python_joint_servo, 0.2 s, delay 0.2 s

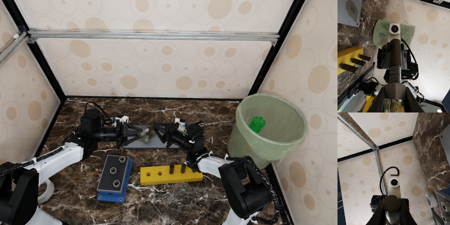R joints 24 99 47 51 -34 105, 392 -25 211, 53 85 -3, -25 13 -96, 21. L joints -17 92 55 18 61 -87, 342 42 231, 17 -97 -15, 27 -10 96, 26. Camera -99 -63 881, 65 -2 -76, 1 -100 3
right.servo_j([0.424, 1.729, 0.812, 0.885, -0.589, 1.826])
right.gripper.move(0.021)
left.servo_j([-0.297, 1.606, 0.957, 0.313, 1.071, -1.526])
left.gripper.move(0.026)

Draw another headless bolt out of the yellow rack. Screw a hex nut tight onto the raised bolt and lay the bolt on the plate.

right.servo_j([0.416, 1.677, 0.888, 0.623, -0.625, 1.776])
right.gripper.move(0.011)
left.servo_j([-0.329, 1.633, 1.203, -0.237, 0.966, -0.936])
left.gripper.move(0.015)
